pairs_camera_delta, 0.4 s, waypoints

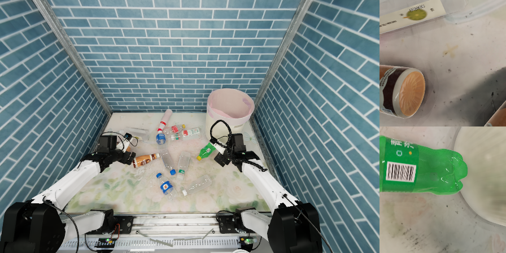R 182 140 769, -15 5 99, 64 -76 14, 95. L -359 145 777, 2 4 100, 91 42 -3, 95. Camera 797, 1 -64 -77

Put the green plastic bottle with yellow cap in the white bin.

R: position x=-31 y=-9 z=-1 rotation rx=-6.5 ry=-2.2 rz=-30.8 | L: position x=+14 y=+5 z=-19 rotation rx=-13.6 ry=+3.6 rz=+13.2
